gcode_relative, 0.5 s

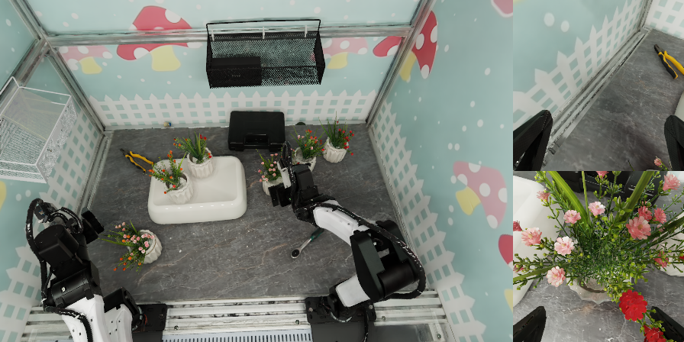R 377 -164 104, 70 26 -67, 35 -94 0, 91. L 211 436 232, 77 52 -37, 56 -83 0, 91. Camera -133 -45 957, 56 -3 -83, -4 -100 1

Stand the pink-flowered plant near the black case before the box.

T1 G91 G1 X23.8 Y8.9 Z-19.3 A-0.1 B0.2 C0.3 S91.8
T2 G91 G1 X0.0 Y0.0 Z0.0 A0.0 B0.0 C0.0 S91.6
